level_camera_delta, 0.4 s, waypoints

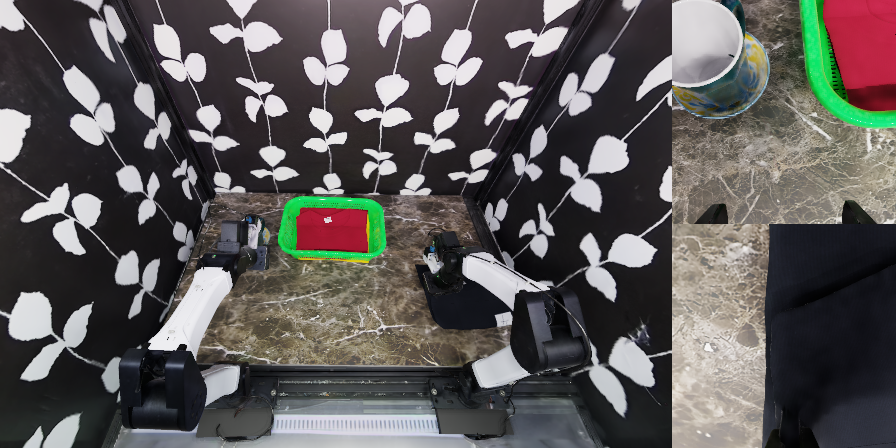R 318 817 400, -3 99 14, 99 1 15, 9. L -227 707 461, 5 78 63, 100 0 -9, 59. Camera 880, 1 77 63, 100 -1 0

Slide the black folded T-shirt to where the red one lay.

R501492500502500499491 L500500500501499500501
